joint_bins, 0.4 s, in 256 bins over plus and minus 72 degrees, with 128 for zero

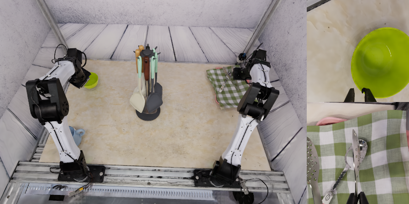R joints -22 142 129 -47 -14 -21, 572 -497 77, 55 2 -84, 2 -100 -1, 2. L joints 8 117 93 -46 -7 -53, 467 395 86, 34 16 -93, 84 -48 23, 11. Camera -142 -11 825, 56 1 -83, 3 -100 2

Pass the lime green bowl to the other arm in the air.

128 128 128 128 128 128 0 131 132 131 129 129 131 114
